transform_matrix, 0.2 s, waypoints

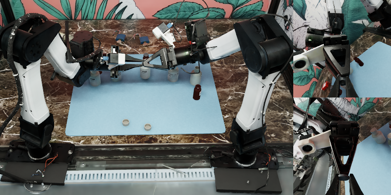R 241 -9 169, -18 97 -17, 69 0 -73, 17. L 243 16 169, 1 -100 -1, -73 0 -69, 10. Camera -576 -33 862, 69 2 -72, 3 -100 0
right matrix: 0.702 0.688 -0.183 0.241 0.250 0.002 0.968 -0.009 0.667 -0.725 -0.171 0.169; gripper: 0.017
left matrix: -0.687 -0.727 0.006 0.243 -0.010 0.002 -1.000 0.016 0.727 -0.687 -0.009 0.169; gripper: 0.010

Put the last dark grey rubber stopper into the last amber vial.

right matrix: 0.702 0.688 -0.183 0.241 0.251 0.001 0.968 -0.009 0.666 -0.726 -0.172 0.169; gripper: 0.000
left gripper: 0.000
